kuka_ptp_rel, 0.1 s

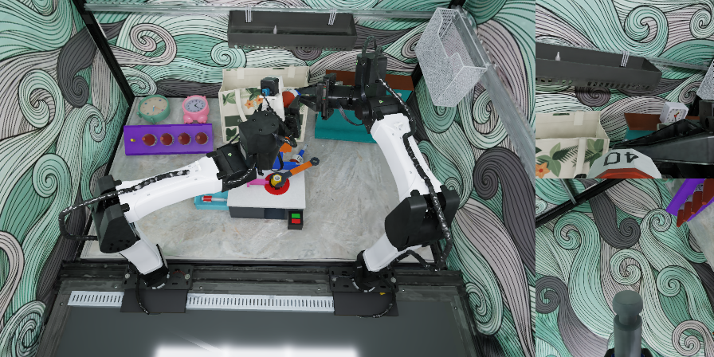R joints 11 91 93 -29 -55 94, 381 -91 391, 35 90 -26, -49 -6 -87, 15. L joints -62 92 84 8 -42 -12, 326 -60 422, 94 -33 0, -32 -92 22, 44. Camera -194 -12 931, 51 0 -86, 1 -100 1

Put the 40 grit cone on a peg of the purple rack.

R: PTP_REL {A1 0.02, A2 0.07, A3 0.01, A4 -0.02, A5 0.02, A6 0.02}
R: GRIP(0.0)
L: PTP_REL {A1 0.01, A2 0.09, A3 0.08, A4 0.03, A5 -0.01, A6 0.00}
L: GRIP(0.0)
